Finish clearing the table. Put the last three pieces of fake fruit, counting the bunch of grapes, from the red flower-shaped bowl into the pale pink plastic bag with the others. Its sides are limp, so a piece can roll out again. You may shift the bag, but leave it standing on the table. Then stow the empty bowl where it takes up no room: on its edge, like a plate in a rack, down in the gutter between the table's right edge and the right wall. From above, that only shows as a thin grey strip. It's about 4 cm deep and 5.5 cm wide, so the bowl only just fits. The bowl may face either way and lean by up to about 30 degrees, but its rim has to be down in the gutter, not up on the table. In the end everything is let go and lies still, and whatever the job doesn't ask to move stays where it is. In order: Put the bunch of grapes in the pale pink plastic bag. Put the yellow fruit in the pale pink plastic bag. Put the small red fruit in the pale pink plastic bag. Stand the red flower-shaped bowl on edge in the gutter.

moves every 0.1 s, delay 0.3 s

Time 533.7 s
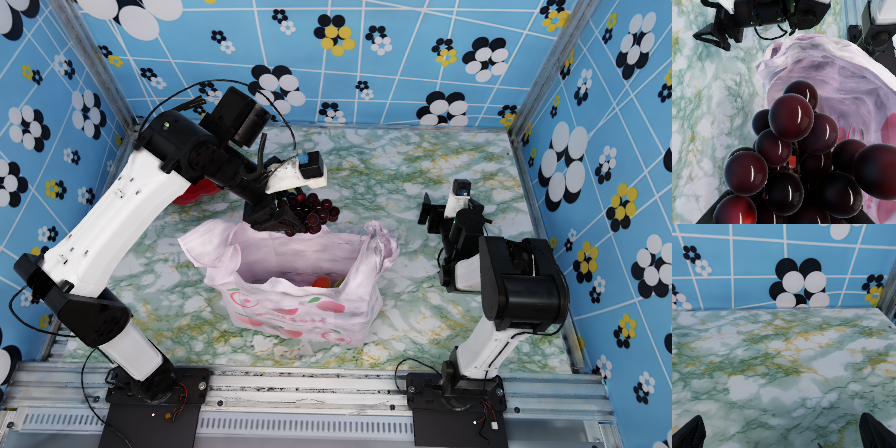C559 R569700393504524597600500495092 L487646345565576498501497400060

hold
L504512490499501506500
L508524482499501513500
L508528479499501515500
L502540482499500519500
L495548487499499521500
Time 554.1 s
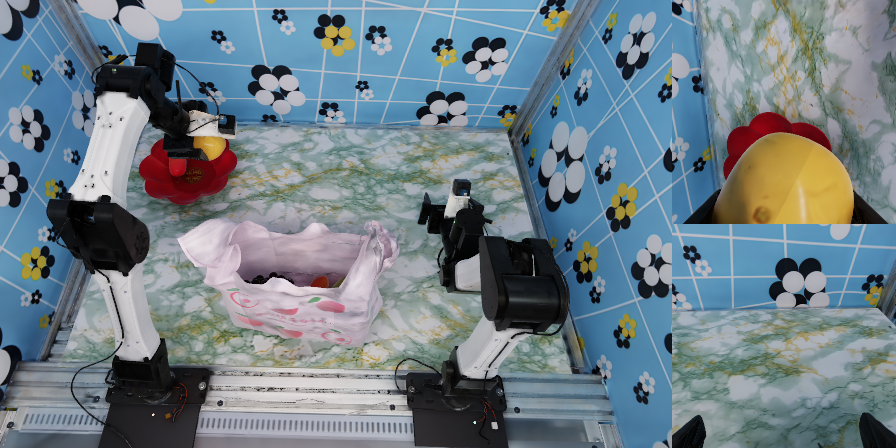C559 R569700393504524597600500495092 L433667403529590532496534406071

L528478472499499489500
L532479467497499488500
L527480474499500490500
L527479474499499490500
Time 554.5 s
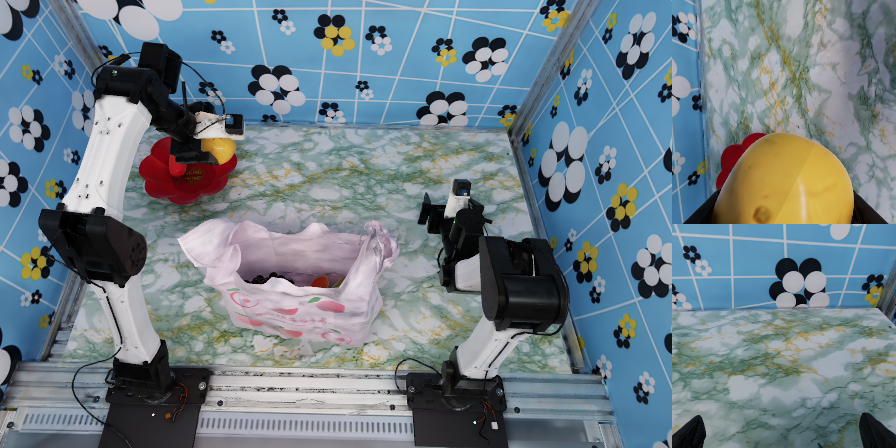C559 R569700393504524597600500495092 L441662395535589530499532405071

L527480472498498489500
L532480467497498489500
L526481474498499490500
L526480474498499490500
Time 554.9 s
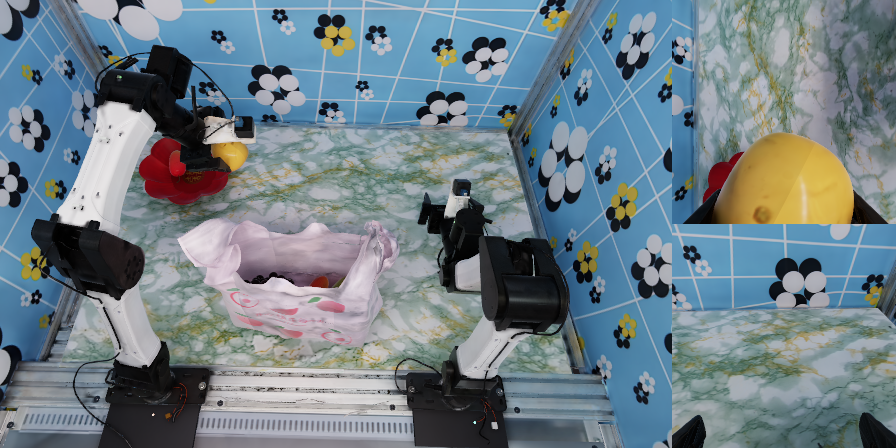C559 R569700393504524597600500495092 L449658387541587527502529404071

L527482473497498490500
L531482467495498490500
L526484472497499491500
L524484472496498491500
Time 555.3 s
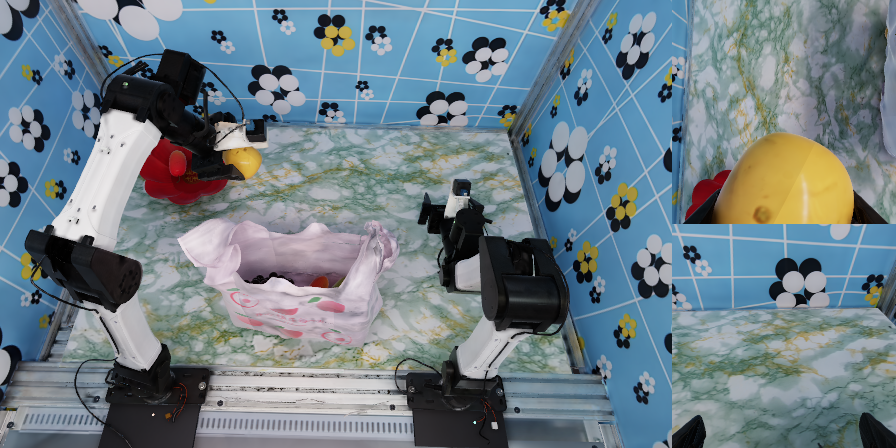C559 R569700393504524597600500495092 L457654379546585524505525403071

L524486471495497491500
L529485467494497491500
L525486473496498492500
L523487472496497493500
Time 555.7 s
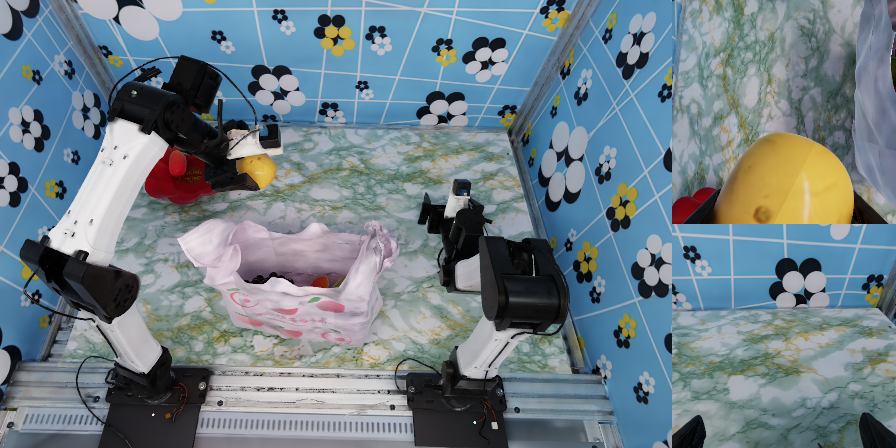C559 R569700393504524597600500495092 L465651370550584520507519402071

L523490470494497494500
L525492467494497495500
L521492474495497495500
L514497478496496497500
